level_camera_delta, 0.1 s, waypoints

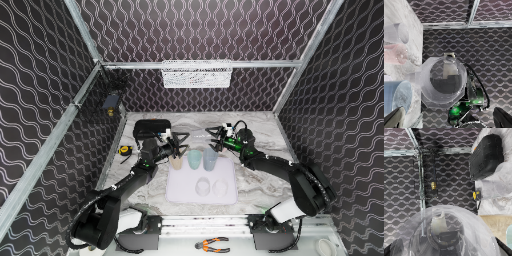R 75 640 475, -88 8 46, 6 100 -6, 83. L -30 629 436, 85 5 53, 4 -100 1, 93. Camera 881, -1 77 63, 100 1 0

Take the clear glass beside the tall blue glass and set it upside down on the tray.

R503475494509503507495 L499491499502503495501
